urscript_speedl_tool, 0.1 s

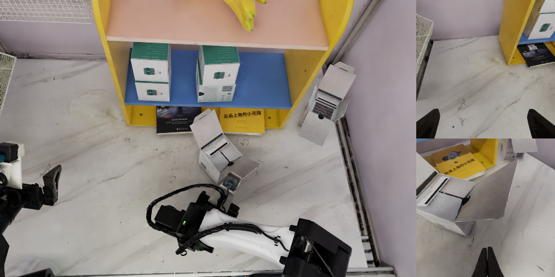R 113 836 234, 44 57 70, 85 -1 -52, 0. L -327 707 251, 11 48 87, 99 0 -13, 94. Camera 950, 7 90 43, 100 -8 0

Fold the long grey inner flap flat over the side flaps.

speedl(in_tool([0.053, 0.031, 0.055, 0.01, 0.01, 0.04]), a=5) # right
rq_move(255) # right
speedl(in_tool([0.000, 0.000, 0.000, 0.00, 0.00, 0.00]), a=5) # left
rq_move(0) # left
